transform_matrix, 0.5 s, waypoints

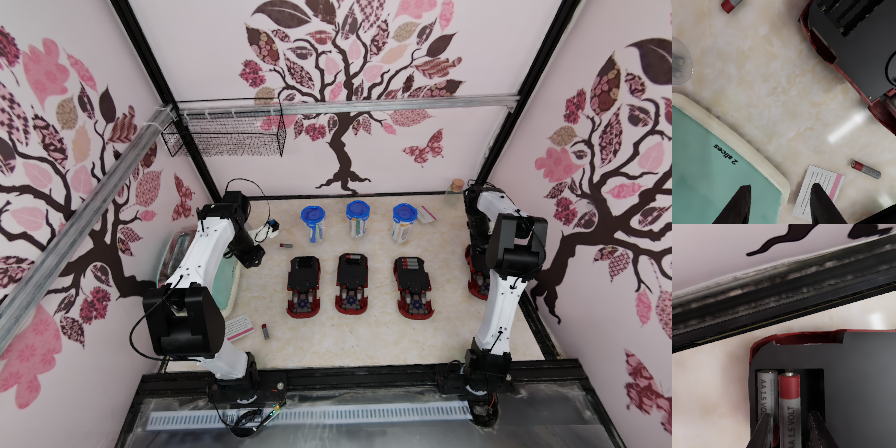R 396 -467 76, -11 -45 -89, -96 27 -1, 23. L 310 304 181, 18 0 -98, -70 -70 -13, 39. Camera -150 49 860, 65 0 -76, -3 -100 -3
right matrix: -0.249 -0.962 -0.114 0.396 -0.852 0.273 -0.446 -0.467 0.461 -0.014 -0.888 0.076; gripper: 0.023
left matrix: 0.690 -0.701 0.179 0.310 -0.712 -0.702 -0.003 0.304 0.128 -0.126 -0.984 0.181; gripper: 0.039

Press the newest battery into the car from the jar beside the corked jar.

right matrix: -0.248 -0.962 -0.114 0.396 -0.852 0.273 -0.446 -0.472 0.461 -0.014 -0.888 0.090; gripper: 0.000
